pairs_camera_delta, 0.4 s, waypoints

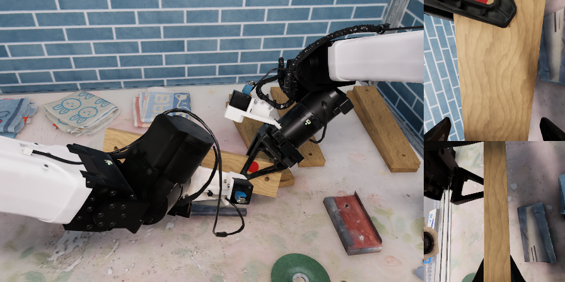R 58 52 604, -73 67 16, 2 -22 97, 18. L -40 37 594, 19 -17 97, -19 96 21, 93. Camera 561, 3 -75 -66

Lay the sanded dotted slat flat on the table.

R: position x=+1 y=+1 z=+1 rotation rx=-0.2 ry=+0.3 rz=-0.1 grip=-18 | L: position x=+0 y=+0 z=+0 rotation rx=+0.0 ry=-0.1 rz=+0.1 grip=-41
